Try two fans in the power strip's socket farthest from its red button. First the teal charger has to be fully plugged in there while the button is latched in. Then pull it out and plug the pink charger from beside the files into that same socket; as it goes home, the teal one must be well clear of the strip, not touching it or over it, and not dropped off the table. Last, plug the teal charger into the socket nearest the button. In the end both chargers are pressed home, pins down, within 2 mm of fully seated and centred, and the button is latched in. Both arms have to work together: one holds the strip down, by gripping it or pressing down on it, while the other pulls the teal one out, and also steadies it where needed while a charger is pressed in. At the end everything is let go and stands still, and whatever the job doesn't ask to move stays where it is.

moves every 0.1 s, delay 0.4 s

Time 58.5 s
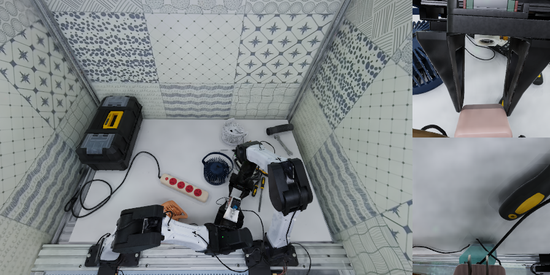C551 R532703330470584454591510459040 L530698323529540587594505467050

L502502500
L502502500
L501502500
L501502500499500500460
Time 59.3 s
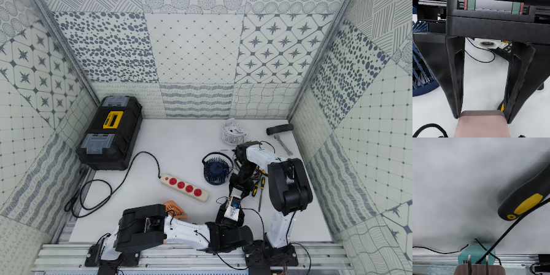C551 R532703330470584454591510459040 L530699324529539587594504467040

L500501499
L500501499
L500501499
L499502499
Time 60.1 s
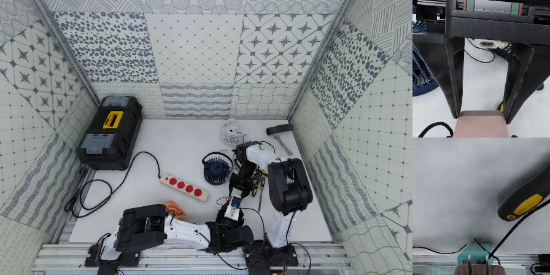C551 R532703330470584454591510460040 L530699324529539587595504468040

L499501500
R500500499500500501524 L500501500
R500500499500500501524 L500501500
R500500499500500501522 L500501500
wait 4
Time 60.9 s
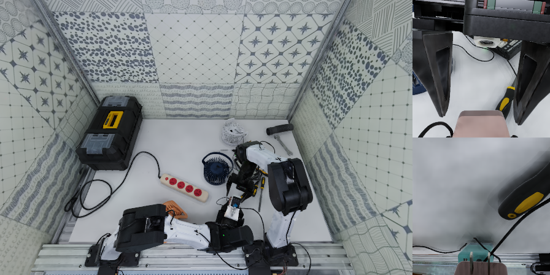C551 R532703329470583454591510459062 L531699324529540587594503467040

hold
hold
R507490507503500499500
R514480513504500498500
R519480511508500496500 L493490509496501503490
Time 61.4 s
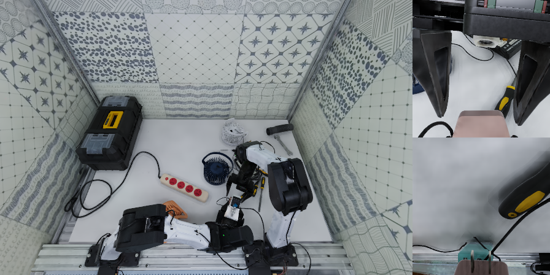C551 R532703329470583453591510459063 L531699324529540587594503467040

R522483506510499494500 L486481519491501504490
R523489498511498492500 L481471526487501506490
R519493496508498493500 L486467520489501502490
R519498493510498492500 L488462516487503501490
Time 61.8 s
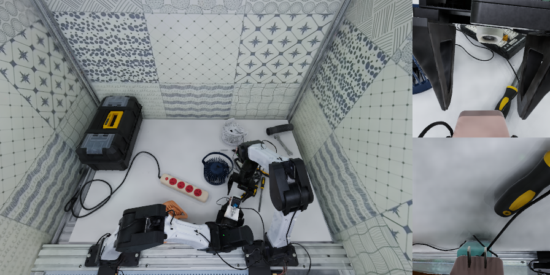C551 R534701332469584456590511458063 L530699324529541587594503467040

R520501490514498491500 L487463515485504502490
R522502487517498490500 L485464516483505504490
R519499488520499489500 L480461519481504504490
R515498489521500488500 L475462519480504505490
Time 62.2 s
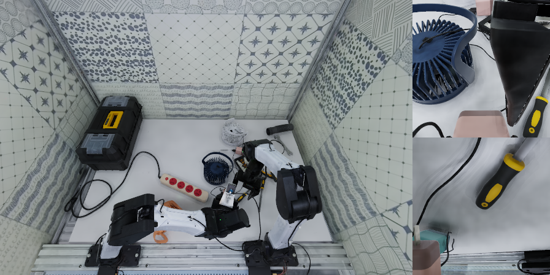C551 R539698330473589462591510459063 L524695334523552582595506469040

R512499491519501489500 L476467512481505505490
R503498488521501488500 L472471508479506507490
R495499486523501487500 L468473506477506507490
R494499491519502489500 L474477501481506505490
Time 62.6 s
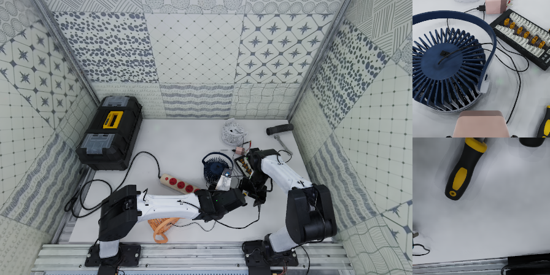C551 R544698322480595475592510462063 L518686342521566572595504468040

R488499493519505489500 L471484496481505505490
R482501494520508489500 L470490489480506506490
R480502492519507490500 L475490487482506504490
R476501495520509492500 L478496483484505503490
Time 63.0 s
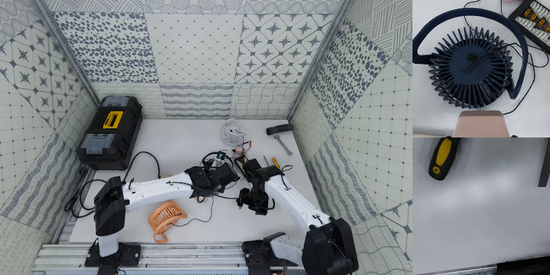C551 R542697312489599492595508471063 L509681349517580557594504467040

R472502500521512493500 L479504479485504502490
R467503499522511493500 L479509475486504502490
R464504501521512495500 L482512475488504501490
R465501505520512497500 L486511479491503500490
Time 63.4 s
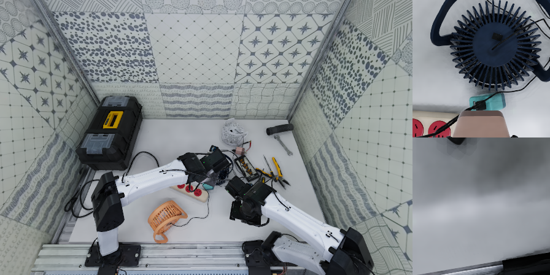C551 R535699305500600505597501474063 L501683348511591540593505463040

R465497508519511501500 L491507483494502499490
R466494510518509504500 L495503487496502497490
R471494509516508504500 L498499490497501496490
R477494509514506503500 L500495492498501496490
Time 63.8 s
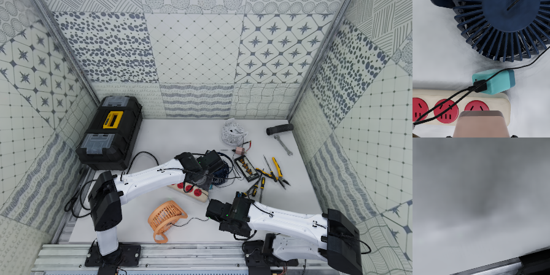C551 R527703300511598515596493474063 L495690343507595530592505461040

R483493510511505504500 L500495495499501495490
R488493511509504504500 L499496496499501496490
R490493511508503504500 L498498497499501496490
R490493510508502504500 L499497498500501496490
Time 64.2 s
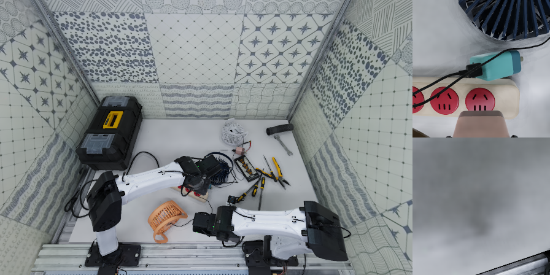C551 R520703299514596524595494469063 L493694340506597526592505460040

R490493510508502504500 L500498498500501496490
R490493510508501504500 L500498498500501496490
R492494508506501503500 L501495498500501496490
R495496505504500502500 L501492498500501496490
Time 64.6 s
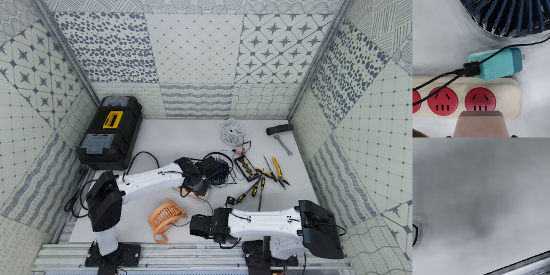C551 R520703299514596525594495467063 L492696340506597525592504460040

R497498503 L501490497500501496490
L501490497500501497490
L501490497500501497490
L501490497500501497490
